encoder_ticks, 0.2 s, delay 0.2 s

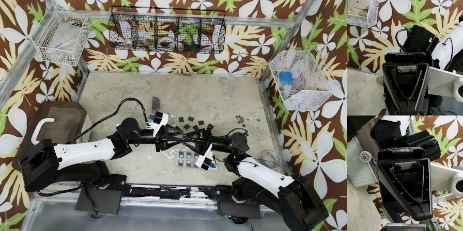R joints 34 57 13 59 -54 -62, 134 -41 267, -1 99 14, 28 -13 95, 28. L joints -53 63 25 43 32 -17, 137 -22 280, 7 -100 6, -96 -6 26, 34. Camera -169 -16 926, 52 3 -85, 9 -100 2
2437,2698,2195,2725,1431,1342,28,1447,2762,2327,2538,2418,1852,34

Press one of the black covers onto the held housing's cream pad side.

2438,2701,2193,2756,1445,1351,15,1480,2718,2319,2504,2452,1843,34
